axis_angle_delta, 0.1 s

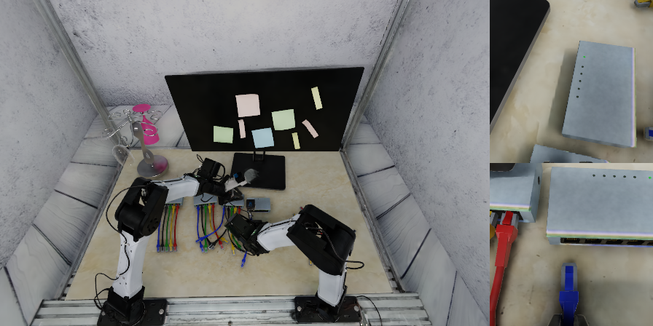R 297 -73 18, 70 -2 -71, -1 -100 2, 6. L 409 -28 56, 11 -77 -63, -99 -16 1, 14. Camera -146 -47 877, 67 -1 -74, -1 -100 -1

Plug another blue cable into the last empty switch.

right position: 0.6 0.1 0.5; rotation: 0.34 -0.90 -0.28 1.8; gripper: 0.0
left position: 0.0 0.0 0.0
